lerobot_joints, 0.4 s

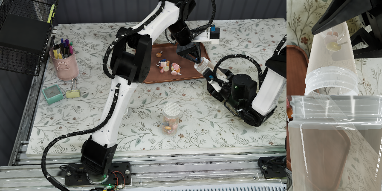R joints 38 108 18 78 21 -40, 345 -113 73, 94 27 -19, 32 -66 68, 53. L joints -33 133 130 -76 34 67, 359 -42 147, -15 -55 -82, -97 24 1, 21. Camera -399 182 861, 64 -3 -77, -4 -100 0
{"right_j1.pos": 37.7, "right_j2.pos": 108.2, "right_j3.pos": 18.4, "right_j4.pos": 78.0, "right_j5.pos": 21.4, "right_j6.pos": -40.1, "right_grip.pos": 58, "left_j1.pos": -33.2, "left_j2.pos": 132.5, "left_j3.pos": 130.2, "left_j4.pos": -75.8, "left_j5.pos": 34.1, "left_j6.pos": 67.1, "left_grip.pos": 22}

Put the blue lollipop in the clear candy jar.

{"right_j1.pos": 37.7, "right_j2.pos": 108.2, "right_j3.pos": 18.4, "right_j4.pos": 78.0, "right_j5.pos": 21.4, "right_j6.pos": -40.1, "right_grip.pos": 14, "left_j1.pos": -33.2, "left_j2.pos": 132.4, "left_j3.pos": 129.7, "left_j4.pos": -75.5, "left_j5.pos": 34.1, "left_j6.pos": 67.1, "left_grip.pos": 39}
